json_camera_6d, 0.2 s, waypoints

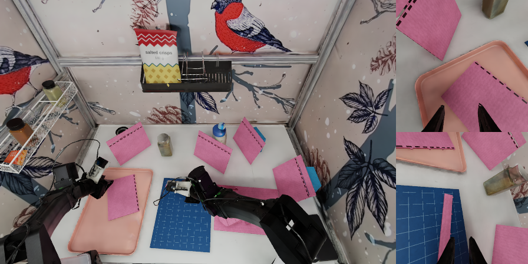R -57 216 843, -54 -1 84, 20 -97 12, 19. L -384 203 861, 27 -3 96, 88 42 -23, 42. Camera 875, -2 -67 -74
{"right": {"position": [-0.057, 0.216, 0.843], "rotation": [-0.816, -0.236, -0.528, 0.202, -0.972, 0.122], "gripper": 0.019}, "left": {"position": [-0.384, 0.203, 0.861], "rotation": [0.394, -0.909, -0.133, 0.879, 0.415, -0.233], "gripper": 0.042}}

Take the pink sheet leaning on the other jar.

{"right": {"position": [-0.057, 0.216, 0.843], "rotation": [-0.812, -0.227, -0.537, 0.198, -0.974, 0.113], "gripper": 0.020}, "left": {"position": [-0.408, 0.152, 0.888], "rotation": [0.155, -0.931, -0.332, 0.816, 0.310, -0.489], "gripper": 0.042}}
